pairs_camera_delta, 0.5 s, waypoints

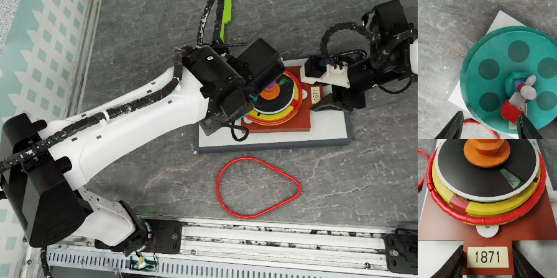R 238 -95 694, -55 24 80, 4 -95 32, 50. L 24 -60 657, 0 -1 100, 85 -52 0, 57. Camera 712, -20 -31 -93

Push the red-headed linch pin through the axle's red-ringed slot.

R: position x=+0 y=+0 z=+0 rotation rx=+0.1 ry=+0.0 rz=-0.1 grip=-41 | L: position x=+8 y=+0 z=+2 rotation rx=-2.3 ry=-4.5 rz=-11.5 grip=+1
